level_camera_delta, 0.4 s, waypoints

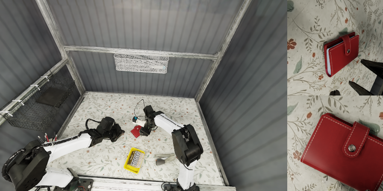R 18 787 414, -37 92 10, 37 5 93, 54. L -121 750 384, 56 70 45, 54 -72 45, 0. Camera 843, 2 71 70, 100 -3 0

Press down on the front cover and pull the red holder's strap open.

R492481503511548507487 L536497492510495488500
